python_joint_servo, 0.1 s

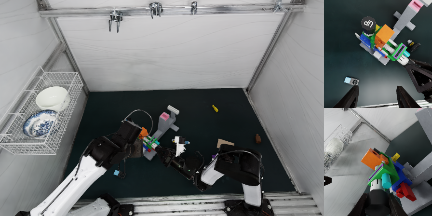R joints 63 114 32 84 14 53, 243 86 126, 65 76 1, 46 -38 -80, 30. L joints -39 58 65 -67 -14 -33, 210 192 223, 53 -11 -84, -5 -99 10, 59. Camera -129 82 875, 64 -2 -77, -4 -100 -1
right.servo_j([1.099, 1.988, 0.559, 1.457, 0.247, 0.926])
right.gripper.move(0.030)
left.servo_j([-0.673, 1.010, 1.133, -1.166, -0.236, -0.578])
left.gripper.move(0.059)

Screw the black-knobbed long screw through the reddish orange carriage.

right.servo_j([1.094, 2.012, 0.568, 1.485, 0.233, 1.620])
right.gripper.move(0.017)
